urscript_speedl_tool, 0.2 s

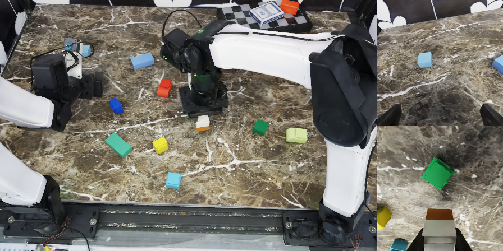R 32 614 395, -1 100 2, 98 0 19, 31. L -288 619 543, 0 45 89, 98 16 -8, 93. Camera 689, 0 86 52, 100 0 0

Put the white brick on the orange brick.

speedl(in_tool([-0.016, -0.063, 0.098, -0.05, -0.04, -0.04]), a=5) # right
rq_move(200) # right
speedl(in_tool([0.000, 0.000, 0.000, 0.00, 0.00, 0.00]), a=5) # left
rq_move(0) # left
